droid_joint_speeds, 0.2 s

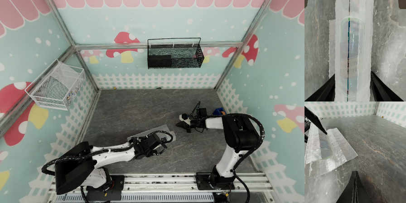R joints 2 110 48 -2 -62 -60, 339 -141 40, 16 89 -42, 98 -19 -2, 0. L joints -60 86 40 -15 -16 19, 205 47 38, 47 -25 -85, -86 -34 -38, 69. Camera -58 45 796, 63 0 -77, -1 -100 0

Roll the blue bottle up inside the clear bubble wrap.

[0.00, 0.00, 0.00, 0.00, 0.00, 0.00, 1.00, -0.07, 0.01, -0.07, 0.15, -0.23, 0.04, 0.43]
